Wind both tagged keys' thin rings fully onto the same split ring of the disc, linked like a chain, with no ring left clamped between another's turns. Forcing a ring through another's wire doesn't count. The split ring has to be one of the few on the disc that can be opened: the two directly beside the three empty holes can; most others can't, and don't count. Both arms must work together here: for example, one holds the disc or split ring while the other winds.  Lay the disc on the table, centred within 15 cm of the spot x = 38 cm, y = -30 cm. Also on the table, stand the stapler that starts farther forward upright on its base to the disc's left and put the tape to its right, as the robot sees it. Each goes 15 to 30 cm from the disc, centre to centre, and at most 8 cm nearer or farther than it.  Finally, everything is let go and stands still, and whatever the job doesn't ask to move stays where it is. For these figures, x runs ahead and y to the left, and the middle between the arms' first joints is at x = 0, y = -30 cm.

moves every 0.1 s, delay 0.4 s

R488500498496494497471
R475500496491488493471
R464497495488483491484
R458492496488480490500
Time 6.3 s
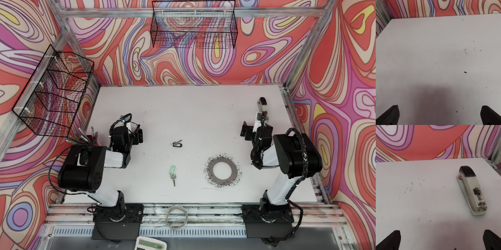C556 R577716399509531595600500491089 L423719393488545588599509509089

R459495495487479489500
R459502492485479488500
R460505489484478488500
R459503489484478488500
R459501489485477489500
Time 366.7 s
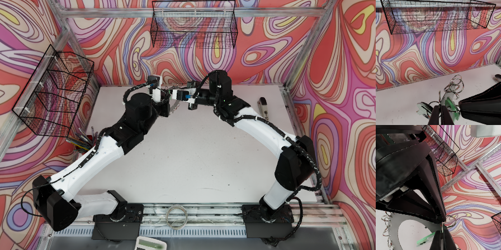C556 R482645387406513532514429569002 L476646387531518593595499468001

R500502500
R500502500
R500502500
R500502500
hold
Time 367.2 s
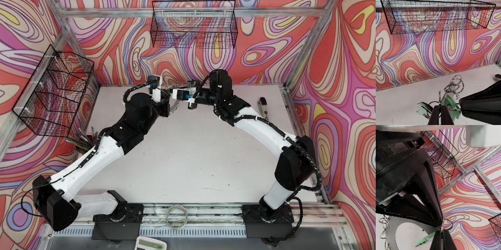C556 R482643386406511532514428568002 L476646387531518593595499468001

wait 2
R500501501
R500499501
R499499502
R498501502
R497503502
R497504502
R498503501
R498502501
R499503501
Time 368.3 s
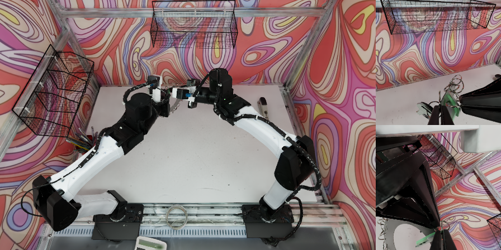C556 R482642387406511532514428568002 L476646387531518593595499468001

R499502501
R499502501
R499502501
R499502500
R500502500
hold
hold
R500502500
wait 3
R499502500
R498502501
R497502501
R497501501
R497500501
R497499501
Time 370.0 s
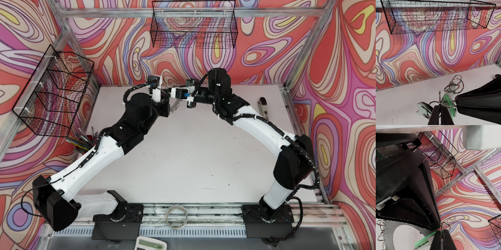C556 R481643387406512532514428568002 L476646387531518593595499468001

R498498501498500501499
R498498502496500501499
R499497502494500502499
R499496503493500503499
R500496503492500503499 L502499499
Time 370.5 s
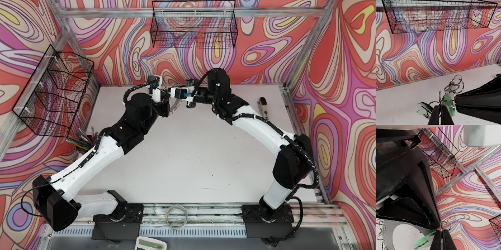C556 R480643388406512532514429569002 L476647388531519593595499469001

R501495503492500503499 L502499499
R502495503492500504499 L502499499
R503493503492500504499 L502499499
R503491503493500505499
R503490504493500505499
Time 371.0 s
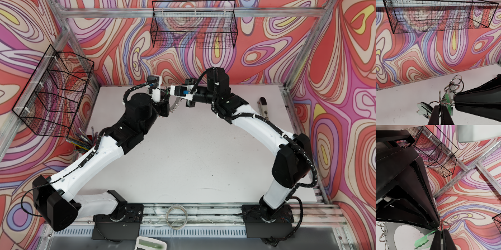C556 R480644388406513532516434573002 L475646388530519593595499469001

R502491502495499504499
R502490501497499503499
R502491500499499503499
R502491500
R502491501
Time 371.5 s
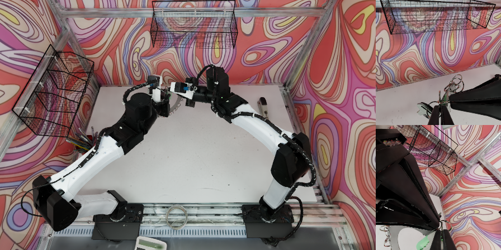C556 R480644389406514532519442579002 L476646387532518593595499468001

R502491500
R501491500
R501492500
R500493500
R500494500 L499502500
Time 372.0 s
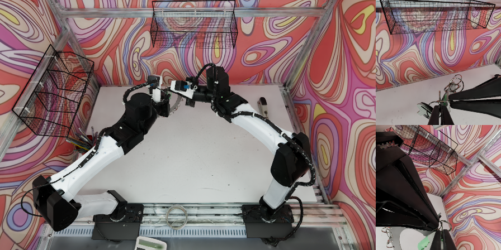C556 R480644389406514532519445581002 L476646387532518593595499468001

R500494500 L499502500
R500494500 L499502500
R500495500 L499502500
R500496500 L500502499
R500497500 L500502499
R500497500 L500502500
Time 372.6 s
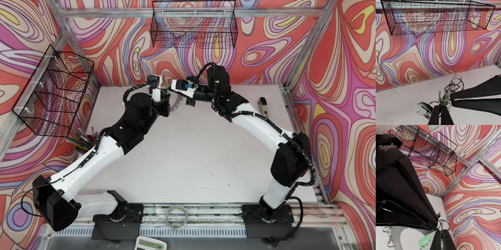C556 R481644389406513531519445581002 L476646388532518593595499468001

R500498500 L501503500
L501503500
L501503500
L501503500
R502499499 L501503500
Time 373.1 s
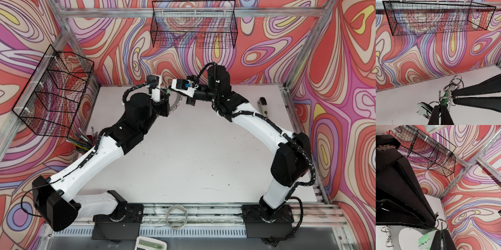C556 R481643390406512531520444581002 L476645388531517593595499469001

R504499499 L501503500
R502498496505499498499 L501503500
R500498492509499497499 L501503500
R499498489512499496499 L501503500
R501498490511499497499 L501503500
R500500489512499496499 L501502500
R500501487513499496499 L501502500
R500501489510499497499 L501502500
R499500490507499498499
R499499491504499498499
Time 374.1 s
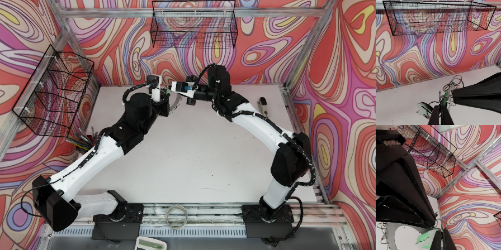C556 R481643390406512531517437575002 L476646388531517593595499469001

R499499491
R499499491
R499499491
R499499491
R499499491
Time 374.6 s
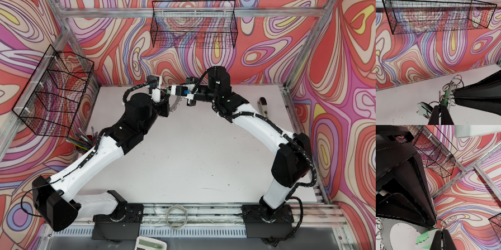C556 R481643389406512532515430570002 L476646387531518593595499469001

R499500492
R499501493
R501508499 L500498500
R503514506496502498499 L496495501502498499499
R503514507496502498499 L494494501502497499499
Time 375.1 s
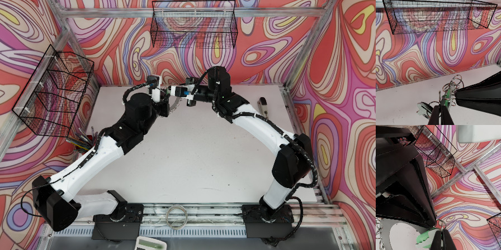C556 R480641388406511532514428568002 L476646387531519593595499468001

R502509506497502499499 L495495502502497499499
R501507505497501499499 L495495501502497499499
R501506505 L495495501502498499499
R501506504 L496495501
R500505503 L497495501
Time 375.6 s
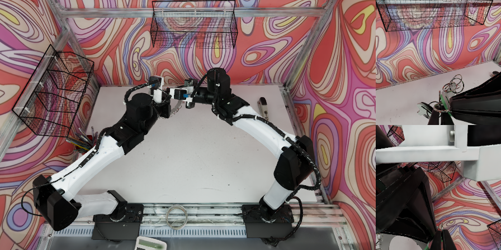C556 R479641385405511530513427567002 L477648387534520592594499466001

R499505502 L498496500
R499505501 L499497500
R499505502 L499498499
R499504502
R499503501
